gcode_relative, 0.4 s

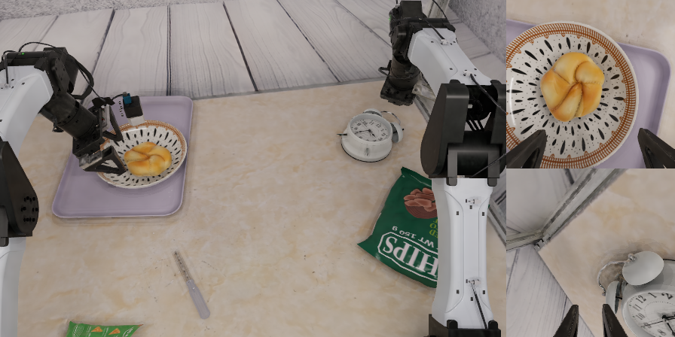R 560 -443 111, 37 -29 -88, -71 53 -47, 25. L 503 180 94, 6 -45 -89, -100 -10 -1, 88. Camera -123 0 718, 65 -10 -75, -16 -99 0

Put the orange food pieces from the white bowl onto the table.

T1 G91 G1 X5.2 Y-1.6 Z-7.2 A0.4 B0.0 C-0.5 S24.1
T2 G91 G1 X4.5 Y2.9 Z-1.3 A-0.2 B0.4 C1.4 S88.0
